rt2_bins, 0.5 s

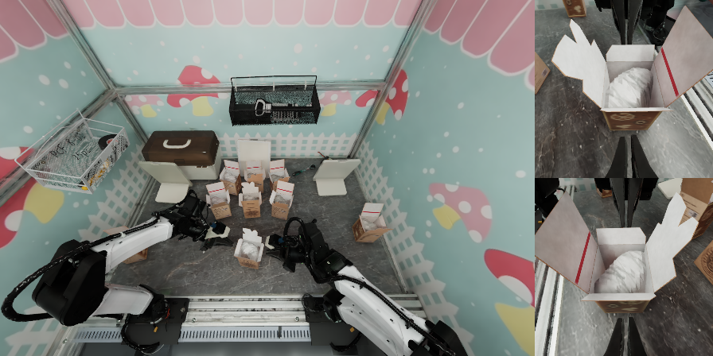R 159 -86 108, 18 84 -51, 98 -22 -1, 2. L 194 65 108, -19 -84 -51, -98 22 1, 2. Camera -55 -76 795, 63 0 -77, 0 -100 0

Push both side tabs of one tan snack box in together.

0 130 141 135 128 127 125 247 123 114 132 128 125 133 251
